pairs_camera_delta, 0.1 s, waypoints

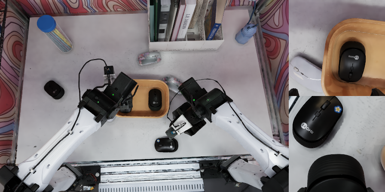R 144 109 742, -26 42 87, -60 -77 20, 59. L -114 7 710, -9 -11 99, 99 -11 8, 82. Camera 834, 0 -22 -97

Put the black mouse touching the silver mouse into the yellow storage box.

R: position x=-15 y=-11 z=-27 rotation rx=+1.0 ry=+0.7 rz=+13.7 grip=-41 | L: position x=-31 y=-2 z=-13 rotation rx=+2.0 ry=-1.7 rz=-5.7 grip=+1
